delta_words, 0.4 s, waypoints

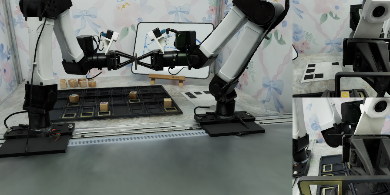R -29 174 926, -100 5 -1, -1 2 100, 11. L -60 177 980, 100 -5 2, 1 -3 -100, 27. Camera 373, 0 32 95, 100 0 0

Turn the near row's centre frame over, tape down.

R up 3 near 1 tipaway 0 close 11 L right 14 away 1 tipaway 0 close 6
